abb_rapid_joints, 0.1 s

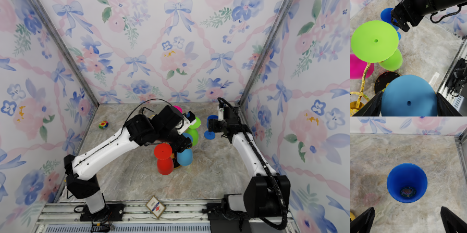R joints 2 79 65 -31 0 -1, 392 -292 209, 70 3 -72, 4 -100 0, 92. L joints -60 104 119 -64 0 -5, 232 -95 319, 31 -57 -76, -84 -55 7, 73. Camera -107 -59 879, 64 1 -77, -1 -100 -1
T_ROB_R: MoveAbsJ [1.8,78.6,64.5,-30.6,-0.4,-0.8], vmax, fine, tool0;
T_ROB_R: g_MoveTo 92.1;
T_ROB_L: MoveAbsJ [-60.1,104.1,119.2,-64.2,0.1,-5.5], vmax, fine, tool0;
T_ROB_L: g_MoveTo 73.3;

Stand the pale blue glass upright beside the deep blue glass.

T_ROB_R: MoveAbsJ [1.8,78.6,64.4,-30.6,-0.4,-0.8], vmax, fine, tool0;
T_ROB_R: g_MoveTo 92.6;
T_ROB_L: MoveAbsJ [-56.7,99.5,114.4,-61.5,4.9,-5.6], vmax, fine, tool0;
T_ROB_L: g_MoveTo 60.6;
